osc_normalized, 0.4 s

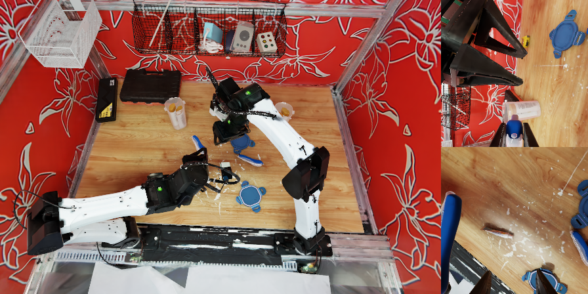R 305 -5 195, -4 35 -94, 52 -80 -31, 44. L 244 52 214, 91 -24 -33, -36 -9 -93, 15. Camera -112 -10 908, 48 1 -88, 4 -100 1

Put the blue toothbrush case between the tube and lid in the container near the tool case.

[-0.069, -0.002, -0.019, 0.036, -0.101, 0.252, 0.05, 0.050, 0.278, 0.149, -0.221, 0.096, 0.205, 1.00]
